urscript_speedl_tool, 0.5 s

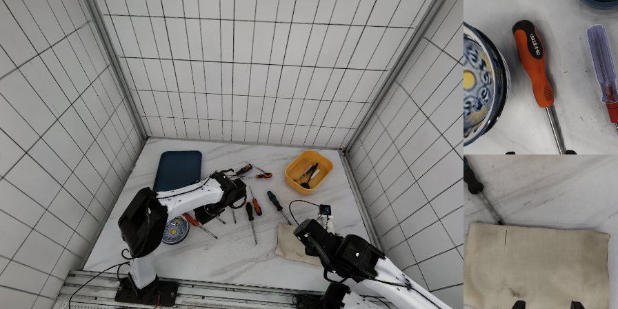R 295 684 256, 24 78 58, 97 -15 -19, 30. L -103 755 361, -42 90 13, 72 25 65, 32. Camera 857, 1 74 67, 100 -2 0

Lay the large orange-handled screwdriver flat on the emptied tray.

speedl(in_tool([0.031, 0.136, 0.038, 0.03, -0.03, 0.16]), a=5) # right
rq_move(172) # right
speedl(in_tool([-0.001, 0.003, 0.000, 0.02, 0.01, -0.05]), a=5) # left
rq_move(164) # left
